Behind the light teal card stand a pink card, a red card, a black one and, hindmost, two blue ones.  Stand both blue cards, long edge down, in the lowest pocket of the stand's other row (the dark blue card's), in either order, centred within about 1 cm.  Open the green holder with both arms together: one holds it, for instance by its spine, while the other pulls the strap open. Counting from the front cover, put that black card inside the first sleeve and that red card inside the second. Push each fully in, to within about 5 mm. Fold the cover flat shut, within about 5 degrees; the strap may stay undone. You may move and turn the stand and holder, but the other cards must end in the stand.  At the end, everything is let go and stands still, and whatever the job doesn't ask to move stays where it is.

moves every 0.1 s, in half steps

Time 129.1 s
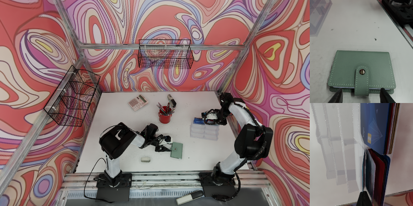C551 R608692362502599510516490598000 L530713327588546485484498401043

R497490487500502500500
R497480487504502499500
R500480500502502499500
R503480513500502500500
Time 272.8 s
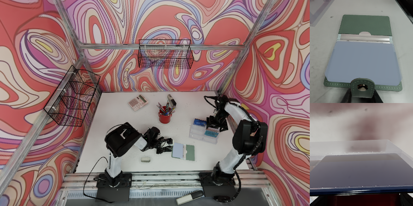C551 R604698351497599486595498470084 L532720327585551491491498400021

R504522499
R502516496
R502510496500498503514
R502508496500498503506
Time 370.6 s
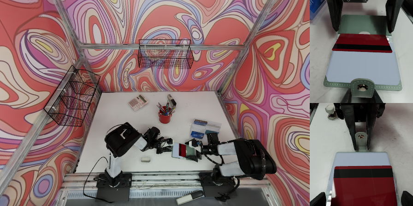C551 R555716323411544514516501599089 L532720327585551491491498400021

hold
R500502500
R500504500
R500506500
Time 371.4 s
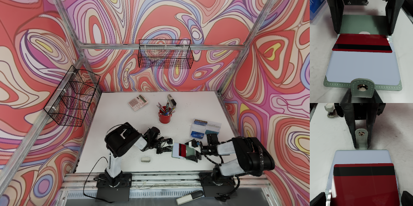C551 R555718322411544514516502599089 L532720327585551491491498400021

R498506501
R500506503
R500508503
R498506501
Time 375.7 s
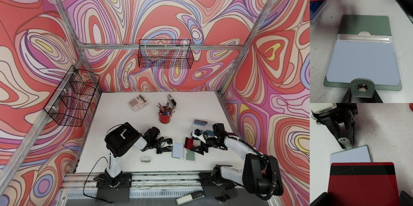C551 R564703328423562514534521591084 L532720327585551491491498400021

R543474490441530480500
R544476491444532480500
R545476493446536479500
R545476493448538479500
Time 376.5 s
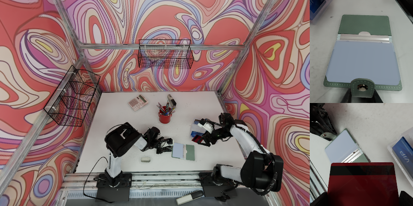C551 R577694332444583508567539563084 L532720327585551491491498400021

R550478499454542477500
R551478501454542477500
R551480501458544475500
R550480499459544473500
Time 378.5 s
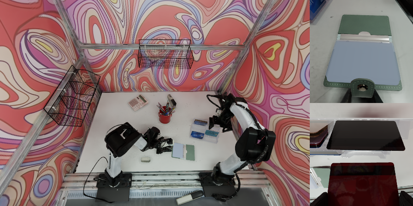C551 R603688345494599487597503476084 L532720327585551491491498400021

R502500503495510494500
R502498499496508495500
R500498500496504498500
hold
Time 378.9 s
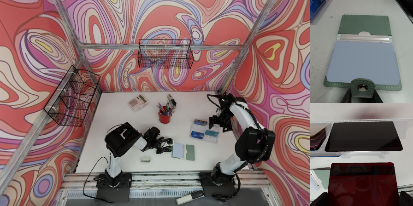C551 R603688345495599487596502473084 L532720327585551491491498400021

hold
hold
hold
hold
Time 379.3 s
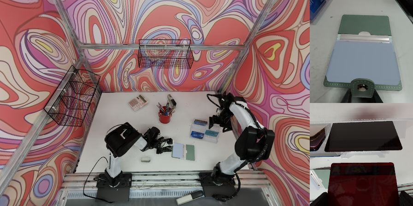C551 R603688345495599486596501472084 L532720327585551491491498400021

hold
hold
hold
R503510508497500500500
R507518512496498501500
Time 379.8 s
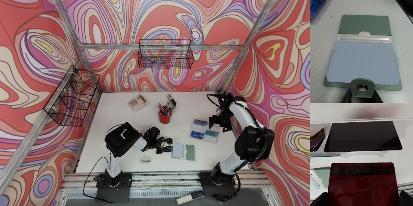C551 R603688346495599485596501472084 L532720327585551491491498400021

R509526518493498501500
R510530520494498502500
R512526521496498501500
R510524520497496502500
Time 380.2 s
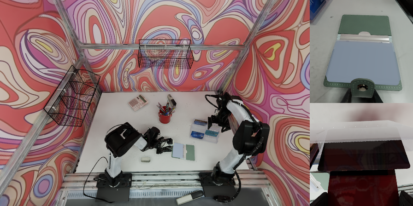C551 R603692347494598479596500472084 L532720327585551491491498400021

R509520518497496502500
R509518515
R510518513498498504500
R509518511498498504500
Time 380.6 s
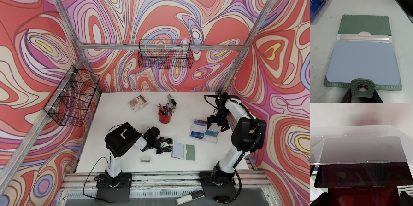C551 R604695349495597476596499473084 L532720327585551491491498400021

R509520511498498504500
R507520512496498505500
R507518509496498505500
R507518509495498504500
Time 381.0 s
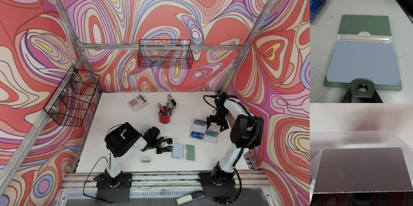C551 R604698351494596472597499474084 L532720327585551491491498400021

R506512505
R505506504
R504502502
R503502500
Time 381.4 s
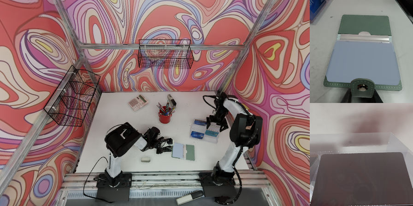C551 R605699351494596471597498474084 L532720327585551491491498400021

R504502499
R504504499
R502504499
R502502499
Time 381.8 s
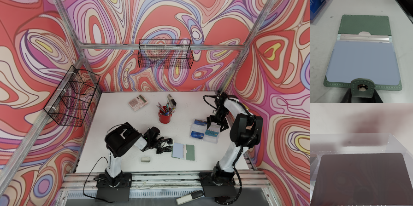C551 R605699351493596472597499475084 L532720327585551491491498400021

hold
hold
hold
hold
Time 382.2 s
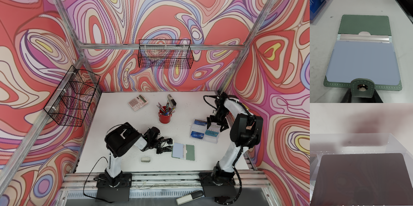C551 R605699351493596472597500475084 L532720327585551491491498400021

R500502500500502500514
R500502500500502500506
R499502498500502500505
hold
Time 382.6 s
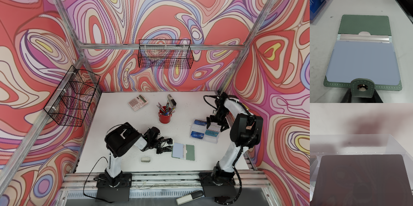C551 R605699352493596472597500475089 L532720327585551491491498400021

hold
hold
hold
hold
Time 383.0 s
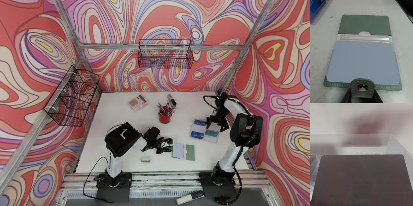C551 R605699351493596471597500474089 L532720327585551491491498400021

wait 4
R498490501503500500500
R498482501506500501500
R498476501509500498500
R498472501510500497500
R498470504515498496500
R499472506515498496500
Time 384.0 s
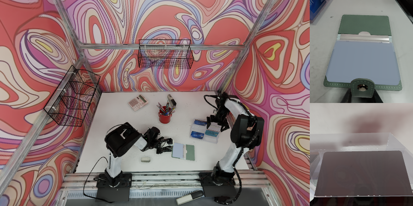C551 R605698351493596474596500474089 L532720327585551491491498400021

R501478507516500495500
R500482510516500495500
R499484511516498495500
R498482514518498494500
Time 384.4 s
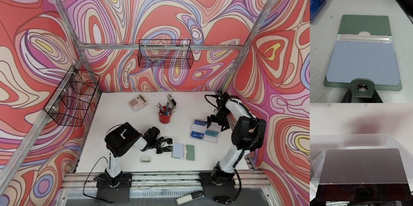C551 R605697352493597479596500473089 L532720327585551491491498400021

R499484511516498495500
R500486510512498496500
R502486509509498495500
R502488509509498495500
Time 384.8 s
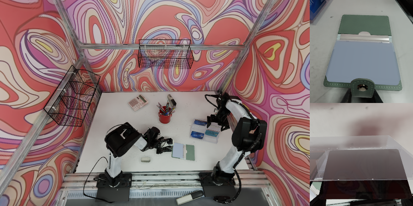C551 R605696352494598481596501473089 L532720327585551491491498400021

R501488507508498497500
R501488507508498497500
R501492504
R500496503
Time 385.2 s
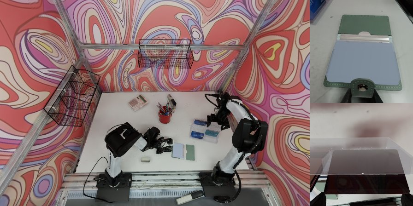C551 R605695353495599484596501474089 L532720327585551491491498400021

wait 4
R503500500
R504500502503500500500
R504500502
R507502502504500499500
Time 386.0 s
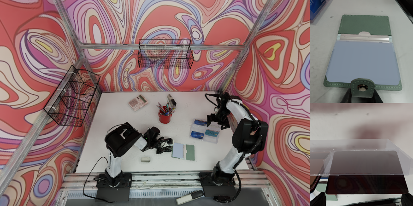C551 R605695353496599486596501474089 L532720327585551491491498400021

R507504499
R507506499
R507504499
R504504499
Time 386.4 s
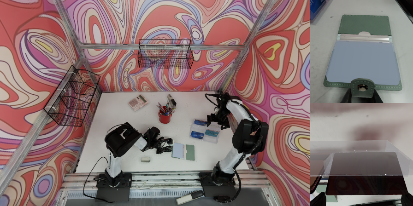C551 R605695354496599487596500474089 L532720327585551491491498400021

R504504499
R503504498
R503504498
R503502498
R504500499
hold
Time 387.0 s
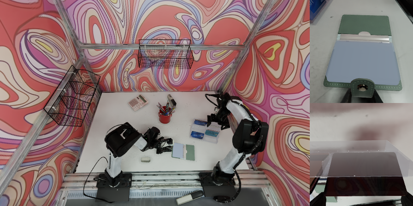C551 R605695354496599487596501474089 L532720327585551491491498400021

hold
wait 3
R501500502
R503500500
hold
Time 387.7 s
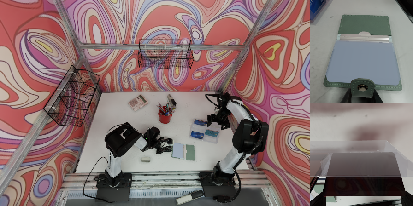C551 R605695353496599487597501474089 L532720327585551491491498400021

R504500505502500499500
R503502508
R503502510
R503502513
R504502515
R504502518
R504504518
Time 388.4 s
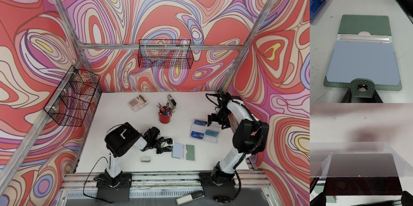C551 R606694354496599488597500474089 L532720327585551491491498400021

R504506518
R505508516
R505508516
R505508516
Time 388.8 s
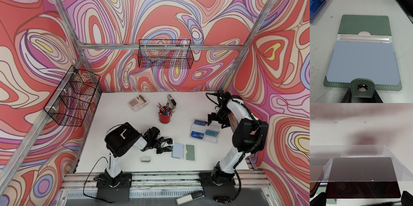C551 R606695356496599489597500474089 L532720327585551491491498400021

R504508515
R503508513
R502508509
R501506507
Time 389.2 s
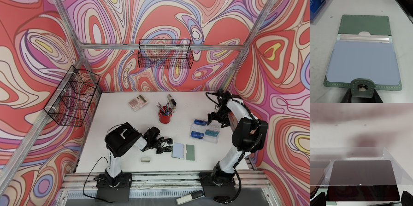C551 R607695357497599489597500474089 L532720327585551491491498400021

R502506506
R502506506
R501506504
R501504502
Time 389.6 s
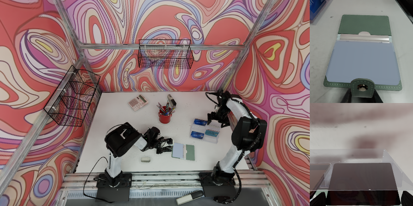C551 R607695358496599488597500474089 L532720327585551491491498400021

hold
hold
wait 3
R499502498500500500495
R499500498503500500495
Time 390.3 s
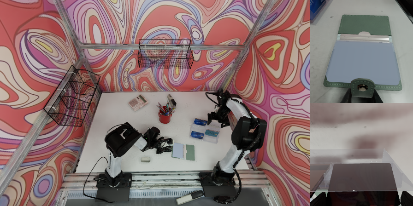C551 R607695358496599488597500474088 L532720327585551491491498400021

R499500498503500500490
R499502498503500500492
R499502498502500499494
R499502498502500499495
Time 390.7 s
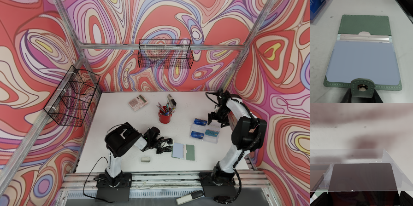C551 R607695358496599488597500474084 L532720327585551491491498400021

R499500498503500500495
R499500498502500499505
hold
hold
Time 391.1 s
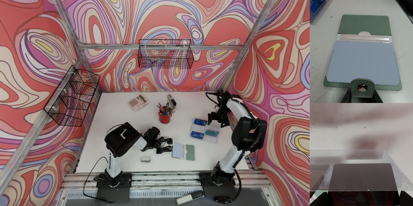C551 R607695358497599489597500474084 L532720327585551491491498400021

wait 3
R500486497
R501472494503500500500
R499456493
R498442491504500499500
R497432490507500499500
R497428492509500498500
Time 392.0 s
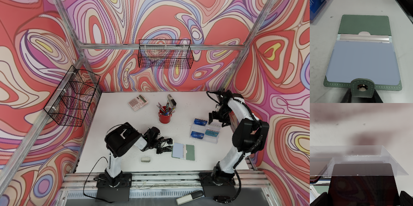C551 R607691357497599490597500474084 L532720327585551491491498400021

R497428492509500498500
R497430492509500498500
R498446494506500498500
R498462494
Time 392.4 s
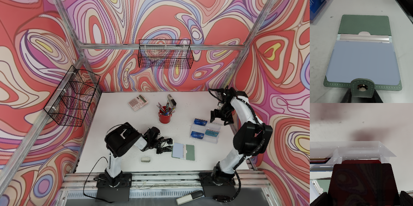C551 R607684356498600493597500474084 L532720327585551491491498400021

R499472498
R498478501
R497478502
R496478505
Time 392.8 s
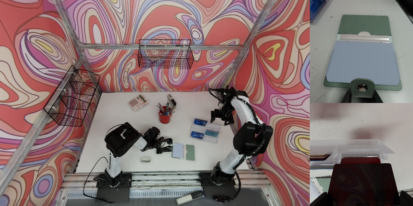C551 R607683355498600492597500474084 L532720327585551491491498400021

R496480505
R497486502
R497492500
hold
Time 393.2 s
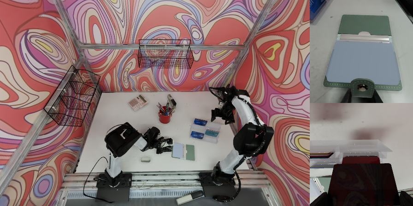C551 R607681355499600494597500474084 L532720327585551491491498400021

hold
hold
hold
R493498485505488509500
R485496468508474519500
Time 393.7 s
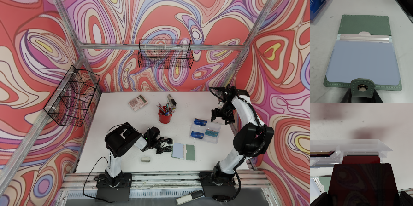C551 R606680355498600495597501476084 L532720327585551491491498400021

R478498452511462527500
R472502448512454531500
R468510456512450531500
R461518462513448533500
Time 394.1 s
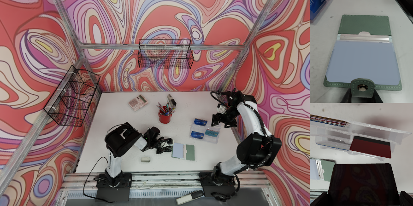C551 R603678347488599499599512492084 L532720327585551491491498400021

R454524470516448533500
R452524474521448534500
R450524481526450533500
R447524483529450534500
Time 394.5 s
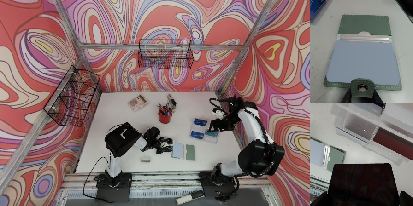C551 R596681340473596502594527519084 L532720327585551491491498400021

R445528487529450534500
R445528487529452534500
R445532487530452535500
R445530487530452535500
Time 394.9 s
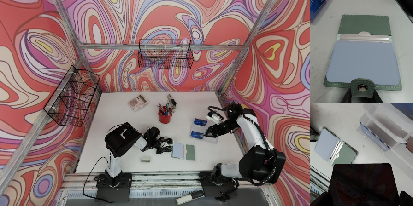C551 R589685335459591505583535543084 L532720327585551491491498400021

R446532486534452534500
R447532488536454533500
R449534484540458532500
R451532485543460532500
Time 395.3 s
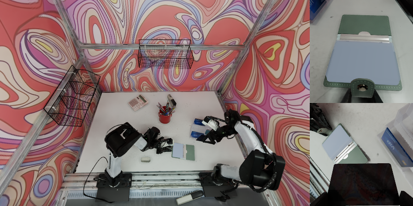C551 R582690331447584508568537564084 L532720327585551491491498400021

R452534484547462532500
R455534484547462532500
R458536485550464532500
R458536485550464532500
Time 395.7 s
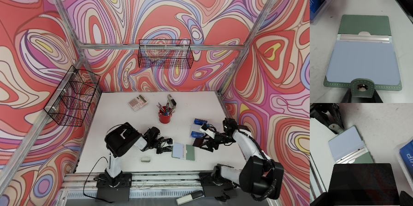C551 R577695327437577512553531579084 L532720327585551491491498400021

R458536485550464532500
R458532485550464532500
R459532483551464534500
R460532481550466532500
